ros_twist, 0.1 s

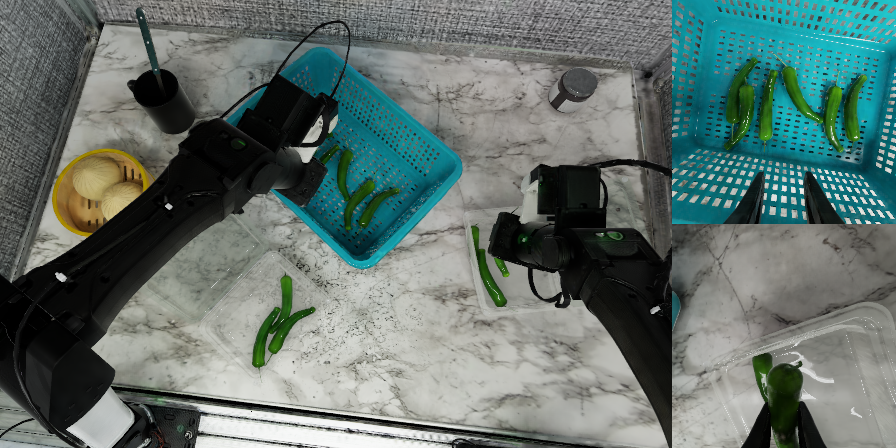R 356 -252 70, 31 11 -94, -14 -98 -16, 17. L 414 78 123, 35 -21 -91, -49 -87 1, 29. Camera 148 -3 756, 28 3 -96, 11 -99 0

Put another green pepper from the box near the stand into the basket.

right_twist: {linear: {x: -0.022, y: 0.048, z: 0.069}, angular: {x: -0.22, y: 0.03, z: 0.25}}
right_gripper: {position: 0.016}
left_twist: {linear: {x: -0.243, y: 0.051, z: 0.031}, angular: {x: -0.39, y: 0.04, z: 0.74}}
left_gripper: {position: 0.029}
